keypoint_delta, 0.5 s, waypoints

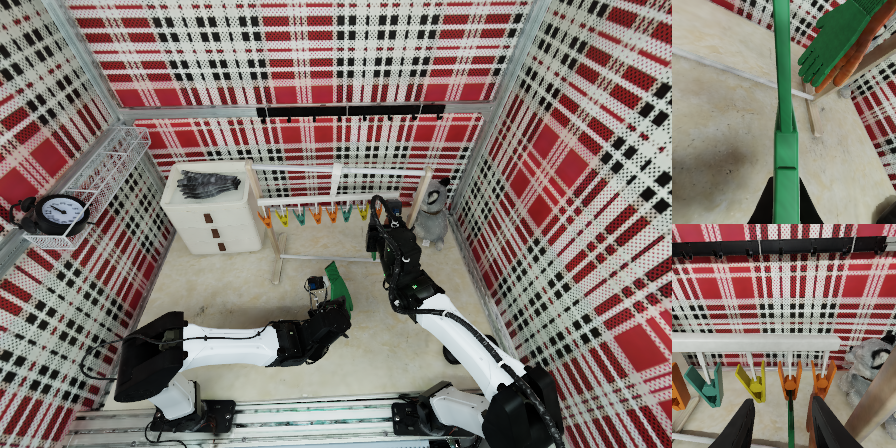R 118 552 515, -8 9 99, 100 3 8, 41. L 13 736 374, 37 43 82, 85 -51 -12, 8. Camera 885, 0 75 67, 100 0 0

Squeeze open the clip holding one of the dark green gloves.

R507517507493516497502514500 L453487489499532482520532468
